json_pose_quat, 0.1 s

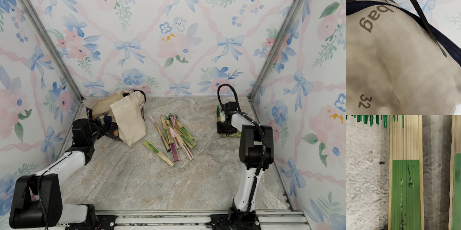R 463 -333 14, 33 1 -94, -1 -100 -1, 30. L 426 330 178, 94 10 -33, 25 47 85, 7. Camera -120 -40 889, 63 0 -78, -1 -100 0
{"right": {"position": [0.463, -0.333, 0.014], "rotation": [0.003, -0.986, 0.003, -0.168], "gripper": 0.030}, "left": {"position": [0.426, 0.330, 0.178], "rotation": [0.475, 0.392, 0.714, 0.331], "gripper": 0.007}}

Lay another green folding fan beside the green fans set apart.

{"right": {"position": [0.463, -0.333, 0.035], "rotation": [-0.001, -0.986, -0.002, -0.170], "gripper": 0.041}, "left": {"rotation": [0.476, 0.392, 0.714, 0.332], "gripper": 0.000}}
